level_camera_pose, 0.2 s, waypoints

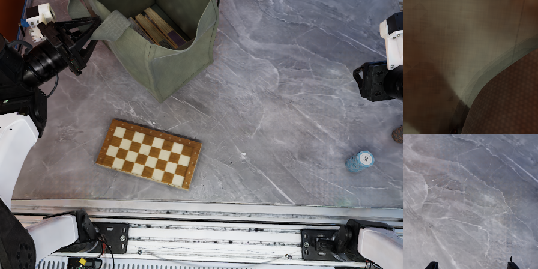R 338 594 326, -10 78 62, 99 0 15, 52. L -209 533 394, 74 2 67, 0 -100 3, 18. Camera 817, -1 95 31, 100 1 0
R584648332490578562599500515052 L448633349574502567500400503018

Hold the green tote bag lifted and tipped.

R584648332490577562599500515052 L447636348573502568499400504000
